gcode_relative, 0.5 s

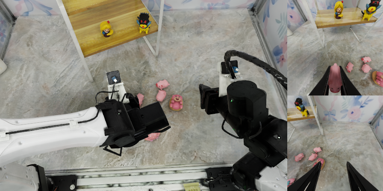R 250 -224 158, 85 11 -51, 12 -99 -2, 61. L 243 65 147, 84 19 -51, 20 -98 -4, 24. Camera -41 -4 701, 45 -2 -89, -5 -100 0

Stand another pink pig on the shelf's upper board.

T1 G91 G1 X-12.8 Y31.4 Z-20.4 A0.5 B-2.8 C-5.2 S60.9
T2 G91 G1 X22.4 Y7.2 Z54.6 A-1.2 B0.3 C-1.3 S19.9
